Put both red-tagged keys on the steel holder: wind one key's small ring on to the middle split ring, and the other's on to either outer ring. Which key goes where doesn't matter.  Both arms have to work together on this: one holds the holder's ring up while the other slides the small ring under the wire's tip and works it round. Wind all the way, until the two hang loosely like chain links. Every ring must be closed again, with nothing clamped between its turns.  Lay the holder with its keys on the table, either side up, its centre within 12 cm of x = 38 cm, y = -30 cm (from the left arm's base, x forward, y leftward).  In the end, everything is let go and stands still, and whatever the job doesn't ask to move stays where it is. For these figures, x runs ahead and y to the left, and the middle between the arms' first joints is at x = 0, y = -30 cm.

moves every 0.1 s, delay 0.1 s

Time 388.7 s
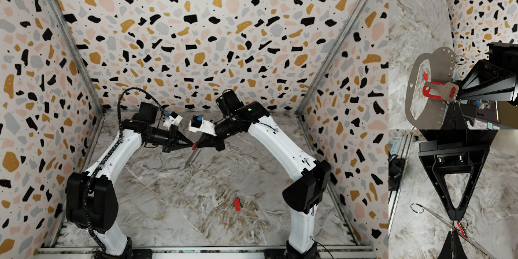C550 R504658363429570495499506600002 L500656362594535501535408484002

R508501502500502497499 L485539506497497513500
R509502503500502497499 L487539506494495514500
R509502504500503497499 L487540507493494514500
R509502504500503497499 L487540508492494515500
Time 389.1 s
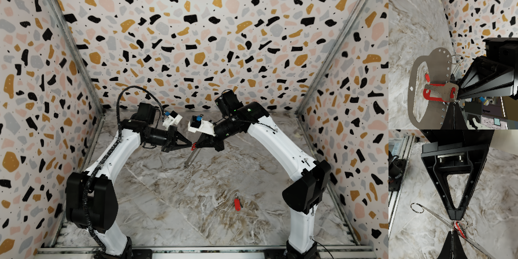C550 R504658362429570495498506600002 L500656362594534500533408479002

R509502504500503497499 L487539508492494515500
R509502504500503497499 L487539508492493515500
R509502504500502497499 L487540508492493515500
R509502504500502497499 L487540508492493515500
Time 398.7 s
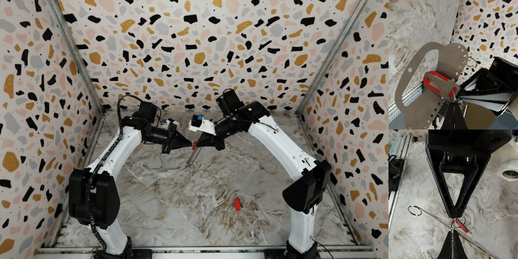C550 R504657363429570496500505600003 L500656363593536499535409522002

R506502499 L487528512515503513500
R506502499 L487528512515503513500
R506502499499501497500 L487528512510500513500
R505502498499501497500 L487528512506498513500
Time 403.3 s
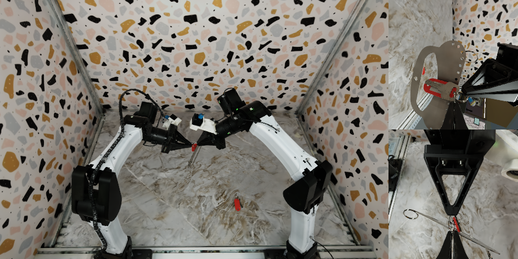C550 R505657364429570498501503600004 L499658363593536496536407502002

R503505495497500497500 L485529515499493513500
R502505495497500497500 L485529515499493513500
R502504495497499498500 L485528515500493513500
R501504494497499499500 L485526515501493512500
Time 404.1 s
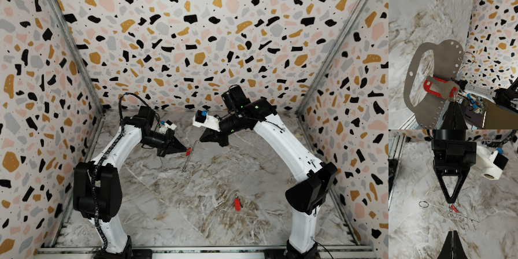C550 R507654365429571501502500600002 L494668365588547499547413511002

R498515497495499498500 L503490505506501498500
R497513499496499499500 L502491503504501498500
R497509501 L501491502503500498500
R497505501 L501493500
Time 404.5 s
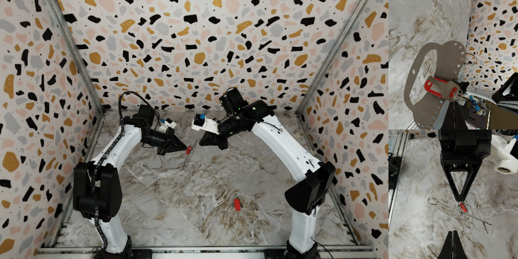C550 R507657364431572498502505600002 L495667366588547501547412506002

R498502501 L501495499
L501495498
R499498500 L501496498
R499498500 L501496498
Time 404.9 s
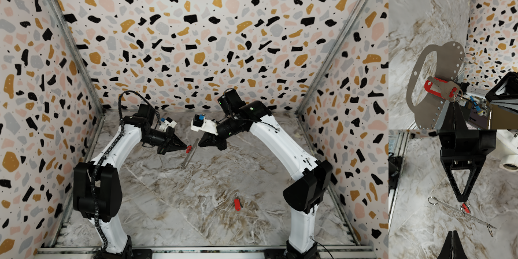C550 R507658364431572497502506600002 L495667367588547502547412506002

R500498500 L501496498
L501496498
R500498501 L501497498
L501499499
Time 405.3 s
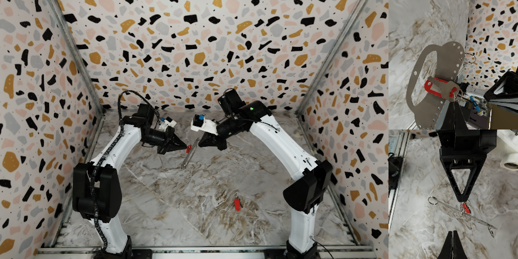C550 R507658364431572497502506600002 L495666367588547502546412506002

hold
hold
hold
hold
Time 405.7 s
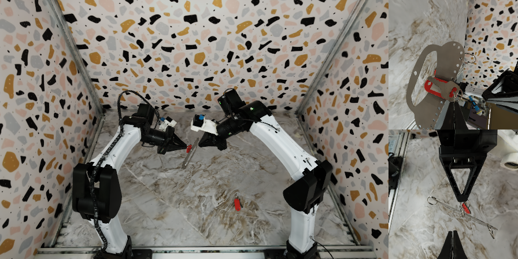C550 R507658364431572497501506600002 L495665366589546502546411506002

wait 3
R506510503500498504514
R513522504500497508511
R514534505500496509505
R513529508503496511500
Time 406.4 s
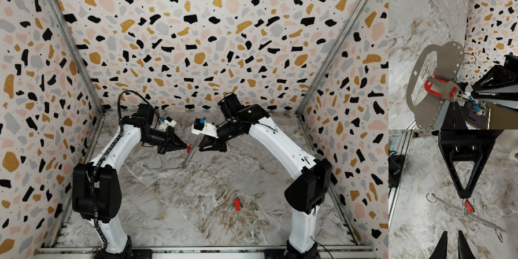C550 R510668364430571491499512599014 L495665366589546502546411506002

R503518508507495513500
R498511506507495512500
R496508504507496511500
R497499503506498508500
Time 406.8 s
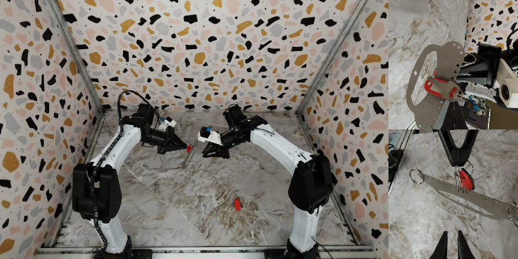C550 R510678366424565490495510599013 L495665366589546502546411506002

R498502502504498507500
R500501502504499506500
R501504501502499505500
R502506500501499503500
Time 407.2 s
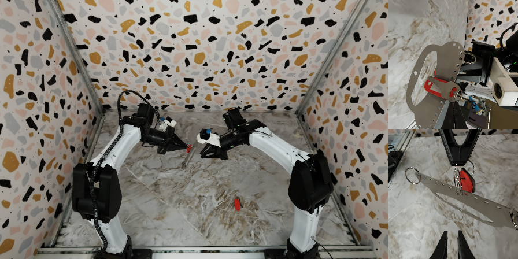C550 R509681366422561490493507599013 L495665366589546502546411506002

R501504501501499503500
R501507500
R502510500
R503512500499500502500
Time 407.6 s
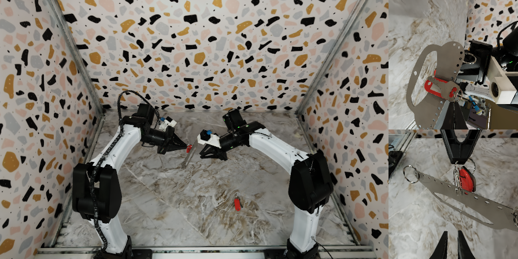C550 R509681367420559490492505600013 L495665366589546502546411506002

R503510500
R503509500
R503506500
R503506499
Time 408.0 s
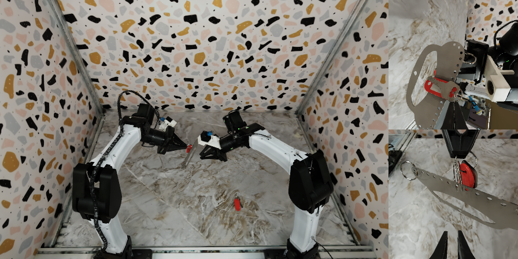C550 R509682367419558491491504600013 L495665366589546502546411506002

R503506499
R503507499
R503505499
R502504499
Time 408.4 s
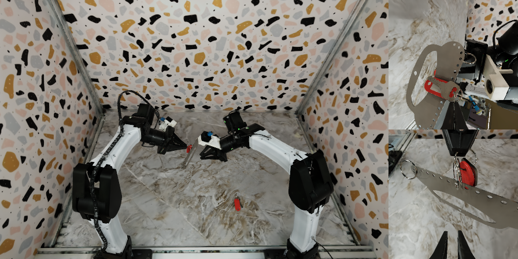C550 R509683367419558490491505600013 L495665366589546502546411506002

R501503499
hold
hold
hold
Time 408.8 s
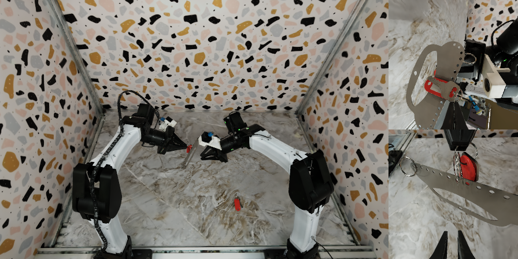C550 R510684367419558490491505599013 L495665366589546502546411506002

R496489500501499497500
R492478501501499495500
R489468502502498493500
R488464500503498490500
R489468496502498488500
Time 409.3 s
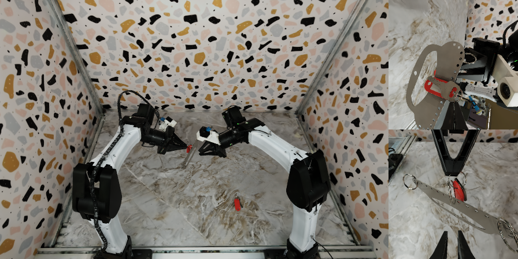C550 R505672369420560491489501599013 L495665366589546502546411506002

R492474494501498486500
R494476494500499485500
R496477494500499485500
R501487493498500487500
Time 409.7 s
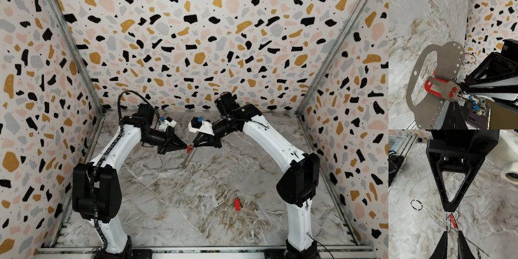C550 R500662370425565491487498599013 L495666366589546502546411506002

R506499491497501489500
R510508490496501491500
R507508494498501493500
R505506496499501494500
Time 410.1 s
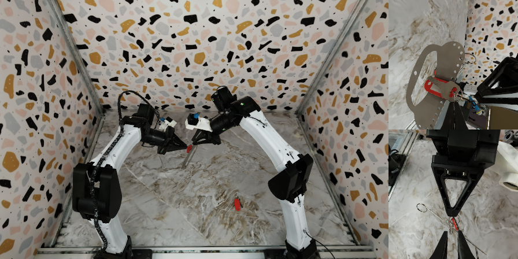C550 R501661369428568489486501599013 L495666366589546502546411506002

R504505497500501495500
R502503498501500496500
hold
hold
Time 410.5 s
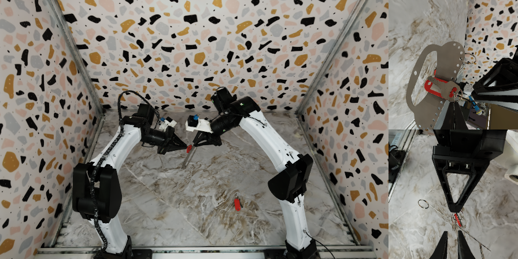C550 R502662368431572489487503599013 L495666366589546502546411506002

R499498501
R499498501
R499498501
R499498501
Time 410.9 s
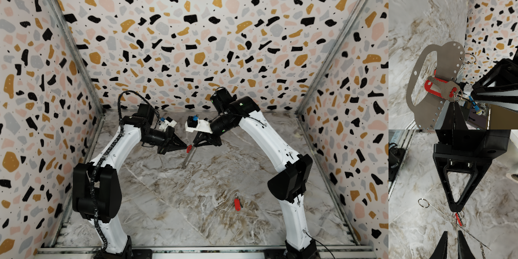C550 R502662368432572490487502599013 L495666366589546502546411506002

R499498501
hold
hold
hold
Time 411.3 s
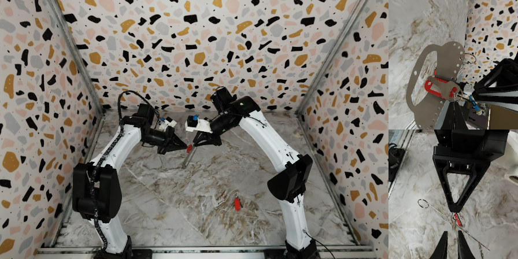C550 R502662368431572490487501599013 L495666366589546502546411506002

R499502500499499500494
R498503500499498499494
R498504500500496499500
R498505498499495498500
R499505496499495498500
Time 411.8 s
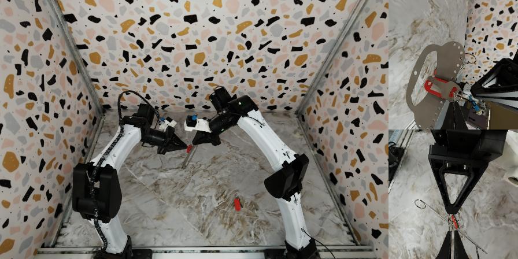C550 R501663369432573489484501599005 L495666366589546502546411506002

R499505496499495497500
R501504494498496498500
R502503495498498498500
R504503494498499498500
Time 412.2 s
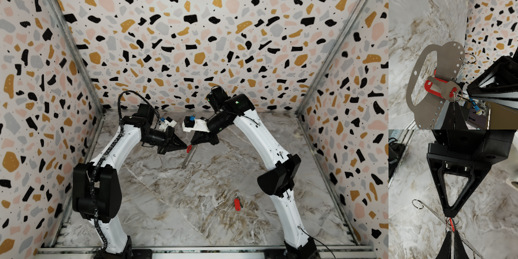C550 R500664369433573487481500598005 L495666366589546502546411506002

R503501495
R502501496
R502500496
R502498497
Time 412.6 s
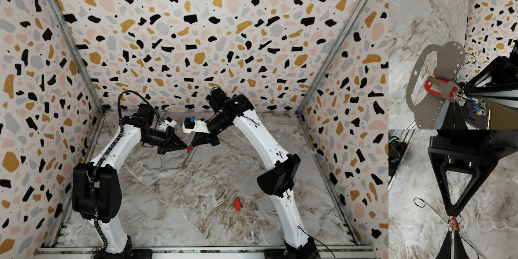C550 R500666369435574485480502598005 L495666366589546502546411506002

R501496497
R501493498
R501492498
R501492499
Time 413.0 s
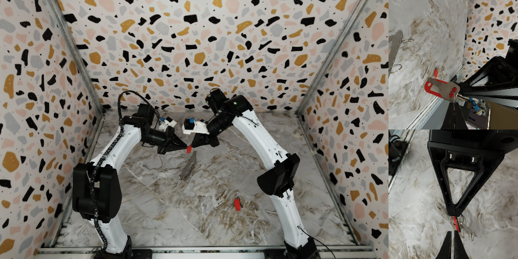C550 R500666368435574484480503598005 L495666366589546502546411506002

R501493499
R501494499
R501495500
R500497500
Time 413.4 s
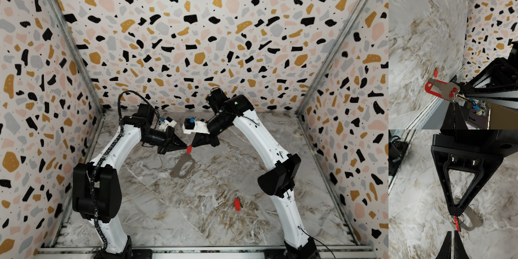C550 R501664368434574485480502598005 L495666366589546502546411506002

hold
hold
hold
R512506496508499498514 L484498493500494501500
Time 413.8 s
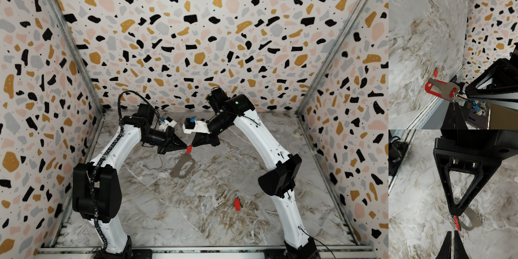C550 R501664368434574485480502598005 L495666366589546502546411506002

R525512491517498495514 L469496487500488501500
R521523491526497494509 L456492480500482500500
R506523503537496496500 L448483483503478500500
R488536512540495496500 L449482484504478501500
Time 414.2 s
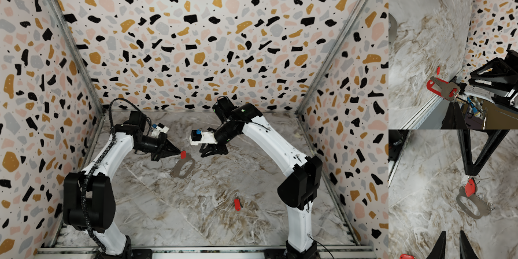C550 R510669359441581494477490597018 L484666360588546512544411514002

R480549516540496494500 L451487485502478502500
R477553520540497493500 L450492485500478502500
R477547522541498494500 L449494484499478502500
R472536526540499497500 L465497488499485502500
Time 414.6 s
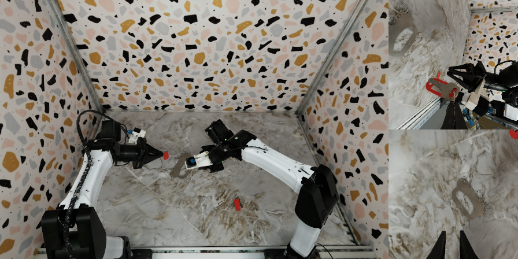C550 R505691356451585518464462585018 L467662355582544536539410521002

R468529528538499498500 L482500491498491502500
R462525530536500499500 L495502495497497502500
R459528529533500498500 L498503497497498502500
R459539527529501496500 L497501497498498502500
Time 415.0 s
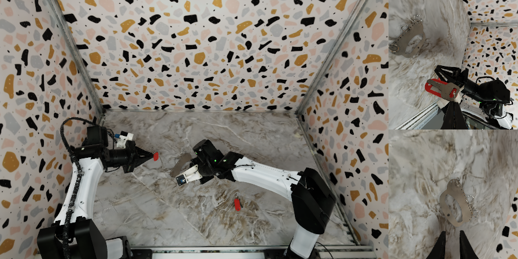C550 R495696359451578539459440569018 L465662354581544538538410523002

R460544524527501495500 L497501498498498502500
R474532521520502497500 L497501499499498502500
R486516518514503500500 L498500499
R495503517509504502500 L498499500
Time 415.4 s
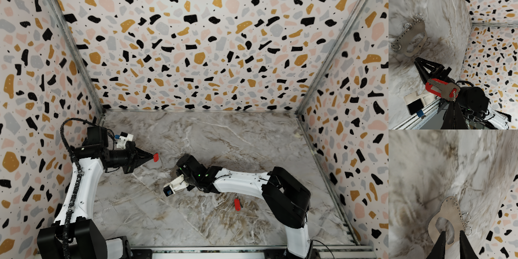C550 R485707360454573551453432556018 L464662353580546538539411524002

R497502514507504502500
R499505512504503501500
R500507510503503501500
R500508508
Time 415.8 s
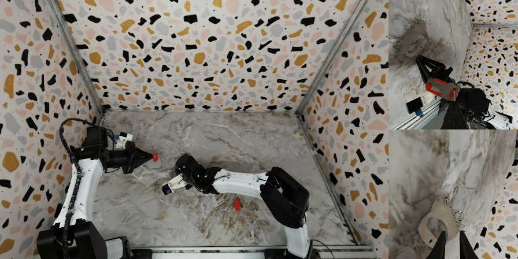C550 R485705363454569556456428553018 L464662353580546539540411524002

R500509504
R501507502
R501504501
R502503500
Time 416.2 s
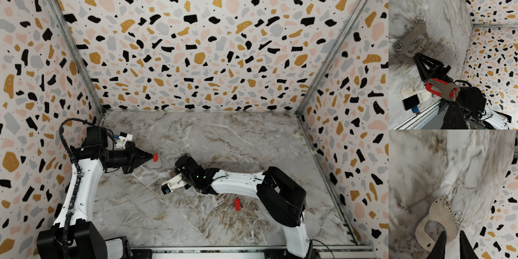C550 R484707364454569557456427553018 L464662353580546539540412525002

R502503500
R502503499
R501502499
R500501499
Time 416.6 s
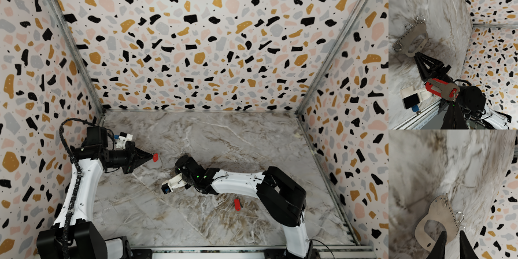C550 R485707364455569557457427553018 L464662353580546539540412525002

R500501499
R500501499
R500501499
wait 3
R501504508
R502506517
R502507523
R498501525
R494495521502498502500
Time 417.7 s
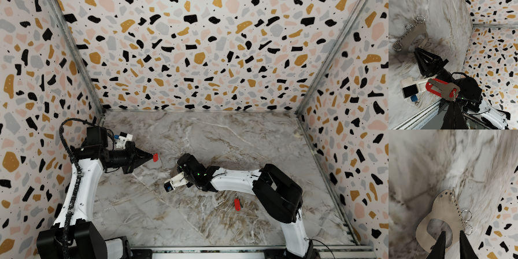C550 R488713370458571556456430556018 L464662353580546539540412525002

R491491514503497503500
R492491511503497503500
R492492510503497503500
R491491512503497503500
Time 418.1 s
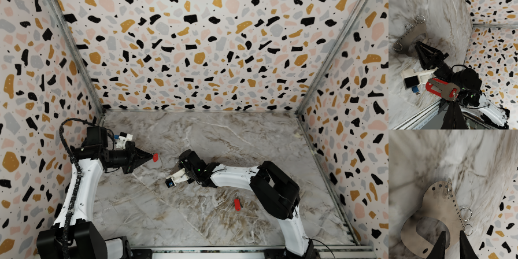C550 R488714373458571556456430556018 L464662353580546539540412525002

R491490514503497503500
R491490515503498503500
R492490514503498503500
R492491510503498503500
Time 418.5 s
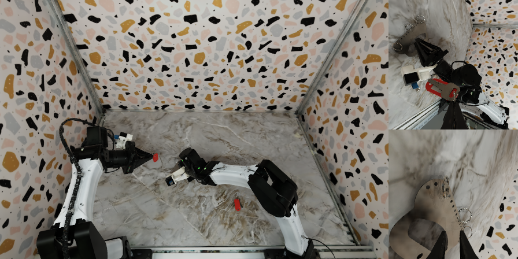C550 R488714376457571556456430556018 L464662353580546539540412525002

R492490507503498503500
R492489506503498503500
R492488505503498503500
R492488506503498503500
R492488505503498503500
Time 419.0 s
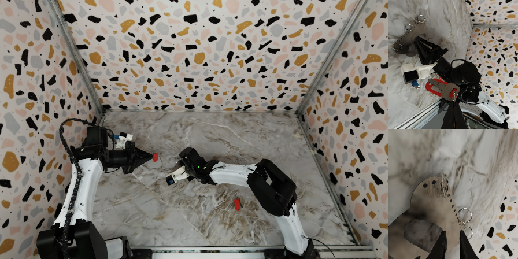C550 R488714376457571556455430556018 L464662353580546539540412525002

R493489505503498503500
R495493503
R498496502
R499498501
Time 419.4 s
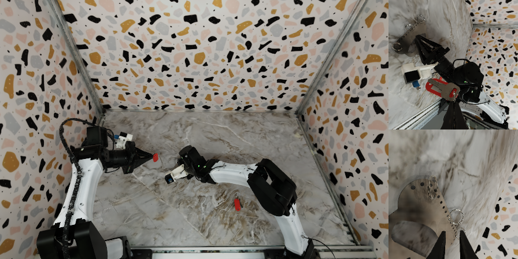C550 R486712377455569556456428553018 L464662353580546539540411525002

hold
hold
hold
hold
R499499495496495503491
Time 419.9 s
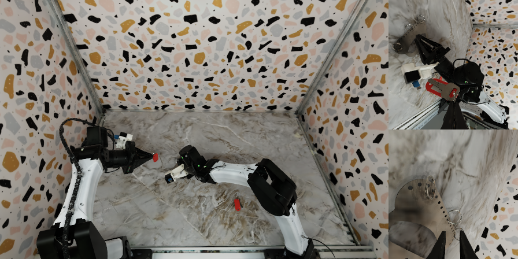C550 R486712377454569556456427553016 L464662353580546539540411525002

R498499490493490506491
R498498486490486509495
R498497482489483510500
R497496477488481511500
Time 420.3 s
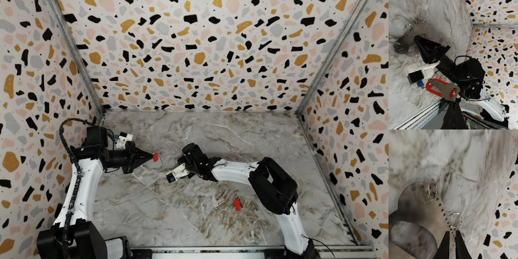C550 R486713377445570547456429555009 L464662353580546539540411525002

R495492475488480512500
R494489474488480513500
R494487473488479513500
R494489473487479512500
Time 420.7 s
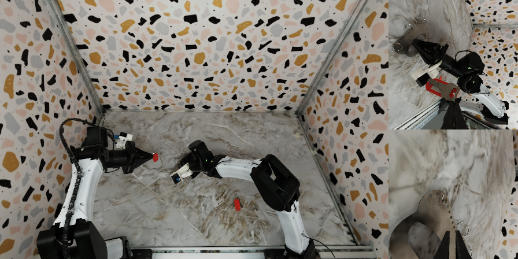C550 R485713373432567528455430556009 L464662353580546539540411525002

R494492473487480512500
R495495477490485508500
R494500482493489505500
R493505486495493502500
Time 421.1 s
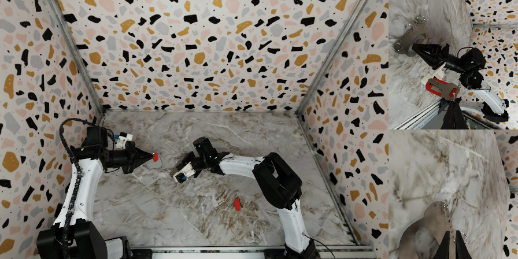C550 R483711369422561514454430555009 L464662353580546539540411525002

R493509490496496501500
R493512491496497500500
R493511491496498500500
R493507491497498500500
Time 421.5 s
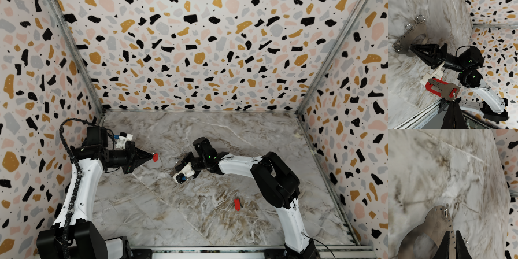C550 R482713369422561512454430555009 L464662353580546539540411525002

R494504491497498500500
R496503491497498500500
R497503492497498500500
R498505492496499500500
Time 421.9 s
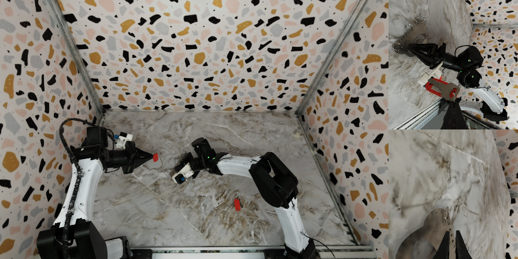C550 R481713369421561511454430554009 L464662353580546539540411525002

R498505492496499499500
R498505492497499499500
R499504493497499499500
R500502496
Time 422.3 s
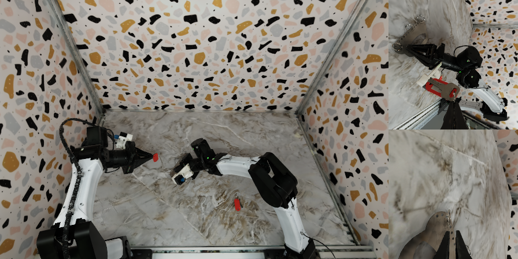C550 R480713367421561510453430554009 L464662353580546539540411525002

R501502498
R502502499
R502502500
hold
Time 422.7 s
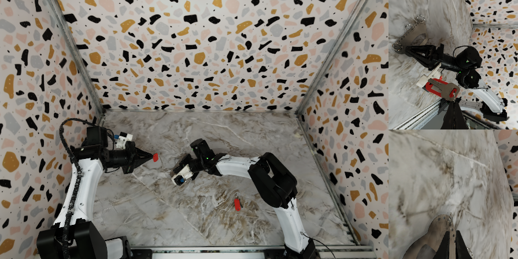C550 R480714367422561509452432555009 L464662353580546539540411525002

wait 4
R499501500
R498502498501501501500
R497503499
R495504499
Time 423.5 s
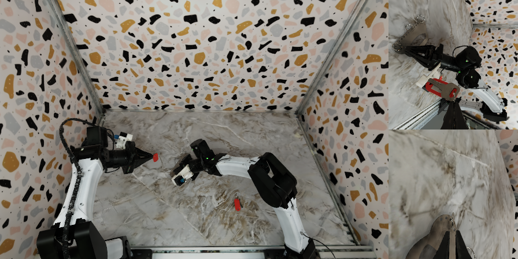C550 R480714367422561509453432556009 L464662353580546539540411525002

R494506499
R494506499
R493504500
R493500502
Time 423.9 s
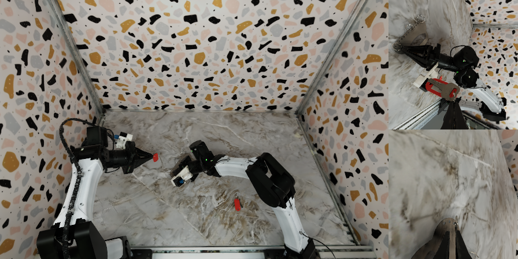C550 R480717365422562507452433557009 L464662353580546539540411525002

R493498503503501501500
R495497503
R496498503
R496498503
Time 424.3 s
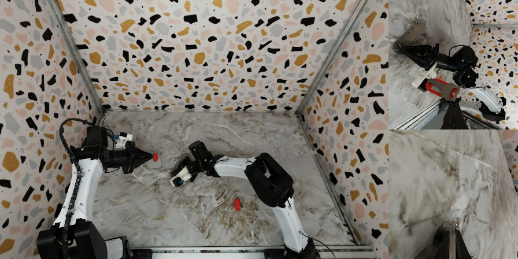C550 R479717366422562507452433557009 L464662353580546539540411525002

R496498503
R497498503
R498498502
R499498502
hold
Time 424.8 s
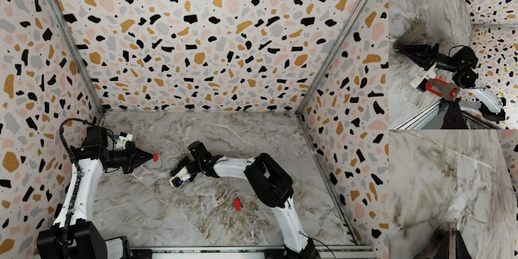C550 R478716366422561509453432556009 L464662353580546539540411525002

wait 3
R499500499
R498500499
R497500499
R496500499
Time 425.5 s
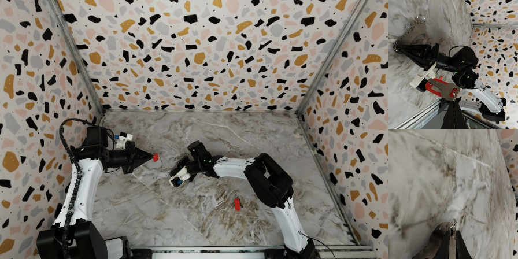C550 R477716366422561510453431555009 L464662353580546539540411525002

R498501499
R499502500
R500502500
R500502500
